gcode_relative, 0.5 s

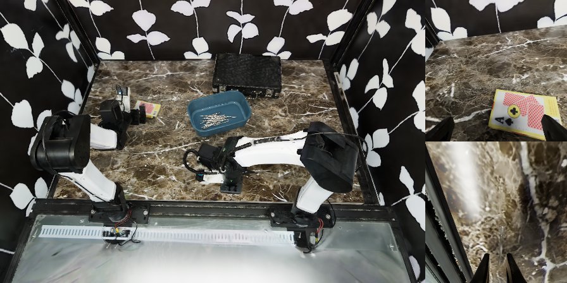R 92 -75 28, -2 -4 -100, 100 -8 -2, 15. L 403 324 80, 92 4 -40, -1 -99 -12, 95. Camera -193 -35 842, 50 3 -87, 3 -100 -2

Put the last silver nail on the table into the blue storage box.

T1 G91 G1 X-0.2 Y-0.2 Z-7.7 A-0.2 B0.1 C-0.2 S15.3
